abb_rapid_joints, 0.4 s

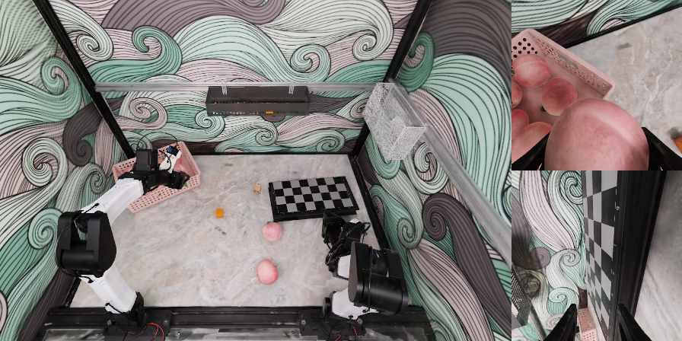R joints -16 86 10 56 -19 83, 338 -337 83, 94 9 -32, -32 -3 -95, 36. L joints -2 103 76 -20 15 15, 485 239 157, 66 -29 -69, -40 -92 0, 73. Camera -124 -68 902, 65 0 -76, 0 -100 0
T_ROB_R: MoveAbsJ [-15.7,85.9,9.5,55.8,-19.5,83.3], vmax, fine, tool0;
T_ROB_R: g_MoveTo 36.5;
T_ROB_L: MoveAbsJ [-2.1,102.6,76.3,-19.8,15.2,14.9], vmax, fine, tool0;
T_ROB_L: g_MoveTo 73.1;

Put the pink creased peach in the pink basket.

T_ROB_R: g_MoveTo 36.4;
T_ROB_L: MoveAbsJ [12.1,125.8,110.3,-36.1,35.2,34.6], vmax, fine, tool0;
T_ROB_L: g_MoveTo 67.7;
